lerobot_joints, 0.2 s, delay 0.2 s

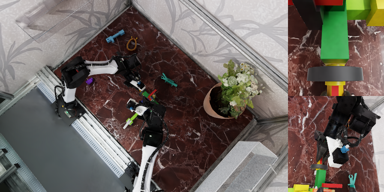R joints 32 82 69 -27 -29 -62, 300 -20 243, 31 77 -56, 84 5 54, 26. L joints -17 117 73 -29 42 65, 363 77 37, 1 -71 -71, -100 -2 1, 17. Camera 179 -152 1166, 15 15 -98, 71 -70 0
{"right_j1.pos": 32.3, "right_j2.pos": 81.9, "right_j3.pos": 69.3, "right_j4.pos": -27.0, "right_j5.pos": -29.1, "right_j6.pos": -62.4, "right_grip.pos": 28, "left_j1.pos": -16.7, "left_j2.pos": 116.7, "left_j3.pos": 72.7, "left_j4.pos": -29.0, "left_j5.pos": 42.0, "left_j6.pos": 65.3, "left_grip.pos": 18}

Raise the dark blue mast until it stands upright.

{"right_j1.pos": 28.7, "right_j2.pos": 94.5, "right_j3.pos": 87.8, "right_j4.pos": -46.1, "right_j5.pos": -31.8, "right_j6.pos": -53.2, "right_grip.pos": 28, "left_j1.pos": -16.7, "left_j2.pos": 116.7, "left_j3.pos": 72.7, "left_j4.pos": -29.0, "left_j5.pos": 42.0, "left_j6.pos": 65.3, "left_grip.pos": 0}
